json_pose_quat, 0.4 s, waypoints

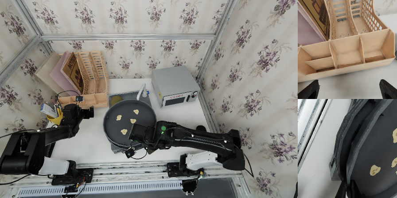R 106 -85 186, 35 19 -92, 79 47 40, 5. L 385 291 106, 89 1 -45, -4 -99 -10, 88. Camera -151 -71 844, 62 -6 -78, -7 -100 2
{"right": {"position": [0.106, -0.085, 0.186], "rotation": [0.105, 0.482, 0.852, 0.174], "gripper": 0.005}, "left": {"position": [0.385, 0.291, 0.106], "rotation": [0.033, -0.850, 0.045, -0.524], "gripper": 0.088}}

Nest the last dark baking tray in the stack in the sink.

{"right": {"position": [0.104, -0.087, 0.181], "rotation": [0.100, 0.475, 0.858, 0.169], "gripper": 0.000}, "left": {"position": [0.385, 0.292, 0.107]}}
